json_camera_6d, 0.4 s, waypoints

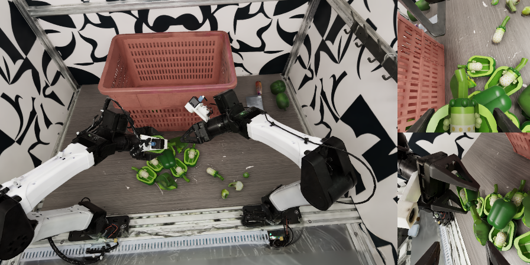R -41 17 744, -89 33 33, 29 -17 94, 51. L -140 42 784, 71 8 70, -5 100 -7, 65. Camera 841, -2 -57 -82
{"right": {"position": [-0.041, 0.017, 0.744], "rotation": [-0.365, -0.929, -0.055, 0.289, -0.169, 0.942], "gripper": 0.051}, "left": {"position": [-0.140, 0.042, 0.784], "rotation": [0.706, -0.014, -0.708, -0.047, 0.997, -0.067], "gripper": 0.065}}

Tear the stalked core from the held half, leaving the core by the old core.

{"right": {"position": [-0.048, 0.017, 0.750], "rotation": [-0.366, -0.929, -0.051, 0.298, -0.169, 0.939], "gripper": 0.052}, "left": {"position": [-0.130, 0.031, 0.769], "rotation": [0.618, -0.019, -0.786, -0.020, 0.999, -0.040], "gripper": 0.062}}
